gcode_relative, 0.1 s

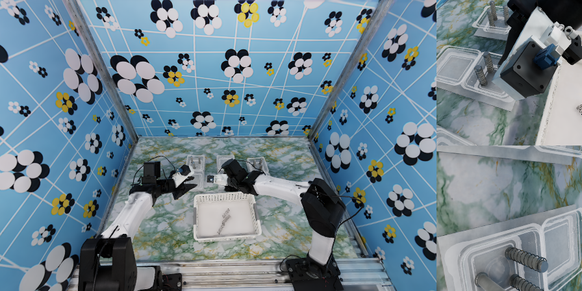R 390 -8 102, 60 25 -76, 80 -14 58, 15. L 330 146 190, 32 -83 -45, -94 -32 -8, 35. Camera -74 84 878, 66 -7 -75, -10 -99 1

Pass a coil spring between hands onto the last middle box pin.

T1 G91 G1 X0.1 Y-0.5 Z0.3 A0.0 B0.0 C0.0 S0.0
T2 G91 G1 X0.0 Y0.0 Z0.0 A0.0 B0.0 C0.0 S34.8
